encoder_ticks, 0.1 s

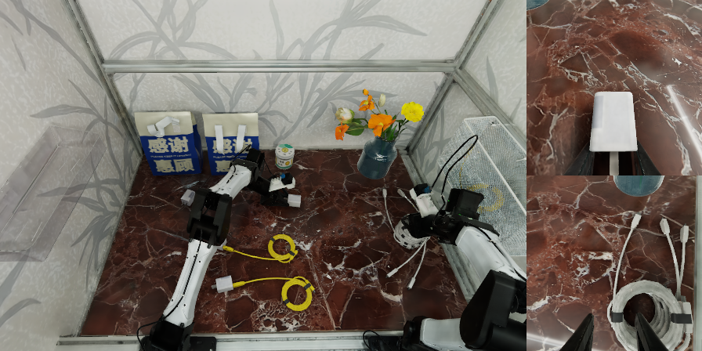R joints -23 78 49 -27 -21 -28, 336 -379 112, 62 13 -78, 21 -98 0, 38. L joints -19 154 131 -52 54 71, 475 -6 19, -13 -81 -57, -99 15 1, 35. Camera -111 84 875, 63 -1 -77, 0 -100 1
1790,2938,2606,1743,1809,1724,38,1833,3805,3540,1460,2664,2857,35

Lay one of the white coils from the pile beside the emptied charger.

1788,2943,2609,1739,1801,1726,38,1833,3805,3540,1460,2664,2857,0
